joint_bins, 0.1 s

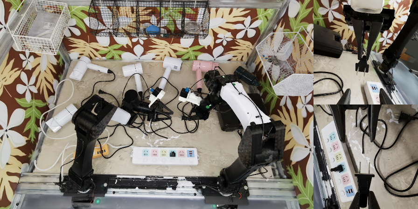R joints 11 94 79 -77 -33 -51, 260 -152 160, -15 54 -83, 85 -36 -38, 13. L joints -32 124 56 75 75 -35, 279 -62 147, -30 -95 2, -84 28 48, 41. Camera -119 -17 898, 52 2 -86, 2 -100 -1

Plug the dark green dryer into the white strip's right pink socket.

128 128 128 128 128 128 0 128 128 128 127 129 127 112
